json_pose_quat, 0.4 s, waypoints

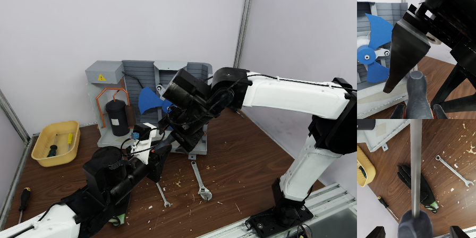R 221 -9 265, 45 34 -83, -66 -50 -56, 61. L 201 21 264, 57 -82 -5, -82 -57 0, 29. Camera -191 114 657, 76 -27 -59, -34 -94 0
{"right": {"position": [0.221, -0.009, 0.265], "rotation": [0.262, -0.856, 0.426, -0.130], "gripper": 0.061}, "left": {"position": [0.201, 0.021, 0.264], "rotation": [0.322, 0.641, -0.335, 0.611], "gripper": 0.029}}

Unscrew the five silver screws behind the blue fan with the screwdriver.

{"right": {"gripper": 0.019}, "left": {"rotation": [0.321, 0.642, -0.334, 0.611], "gripper": 0.000}}
